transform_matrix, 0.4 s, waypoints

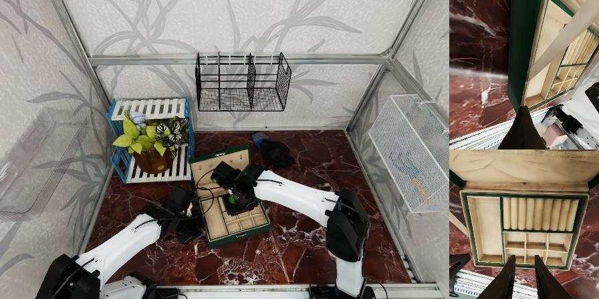R 258 14 116, 17 7 -98, 31 -95 -1, 30. L 192 127 81, 13 -50 -85, 39 -77 51, 0. Camera -123 56 885, 64 0 -77, -1 -100 -1
right matrix: 0.935 0.310 0.172 0.258 0.303 -0.951 0.069 0.014 0.185 -0.012 -0.983 0.116; gripper: 0.030
left matrix: 0.913 0.386 0.135 0.192 0.399 -0.766 -0.504 0.127 -0.091 0.513 -0.853 0.081; gripper: 0.000

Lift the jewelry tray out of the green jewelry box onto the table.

right matrix: 0.949 0.277 0.152 0.259 0.274 -0.961 0.038 0.010 0.156 0.005 -0.988 0.104
left matrix: 0.908 0.396 0.139 0.193 0.409 -0.762 -0.501 0.127 -0.092 0.512 -0.854 0.080
